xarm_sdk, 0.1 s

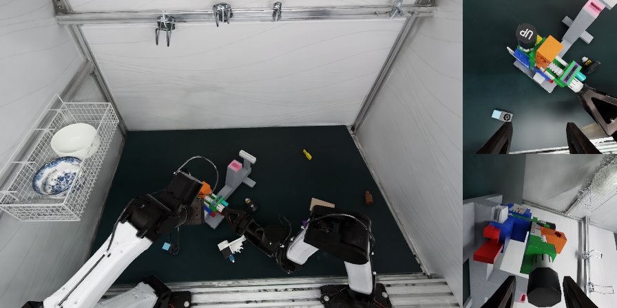R 243 84 120, 66 76 1, -23 18 96, 49. L 210 192 223, 53 -11 -84, -5 -99 10, 59. Camera -129 82 875, 64 -2 -77, -4 -100 -1
right.set_servo_cartesian([243.2, 83.8, 120.4, 89.3, 17.1, 138.8])
right.set_gripper_position(467)
left.set_servo_cartesian([209.7, 192.5, 223.4, 173.1, -31.8, 0.8])
left.set_gripper_position(564)

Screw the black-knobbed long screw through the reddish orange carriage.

right.set_servo_cartesian([242.0, 84.8, 123.7, 88.3, 19.1, 138.5])
right.set_gripper_position(159)
left.set_servo_cartesian([209.6, 192.2, 223.5, 173.0, -31.9, 0.9])
left.set_gripper_position(561)
